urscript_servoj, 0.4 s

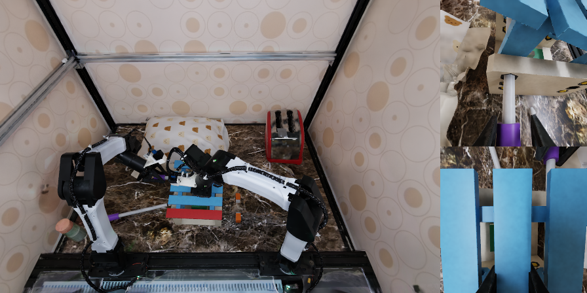R joints 56 97 85 -55 -1 -34, 224 26 179, 21 34 -92, 98 -5 20, 32. L joints 1 113 80 -74 50 97, 309 179 120, -18 -77 -61, -98 7 20, 36. Camera -151 -56 866, 64 -1 -76, -1 -100 0
servoj([0.9732, 1.6963, 1.4884, -0.9617, -0.0117, -0.5861]) # right
rq_move(169) # right
servoj([0.0142, 1.9698, 1.4000, -1.2998, 0.8772, 1.6944]) # left
rq_move(159) # left

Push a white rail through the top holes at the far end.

rq_move(197) # right
servoj([0.0563, 1.9873, 1.4168, -1.3160, 0.8318, 1.7414]) # left
rq_move(163) # left
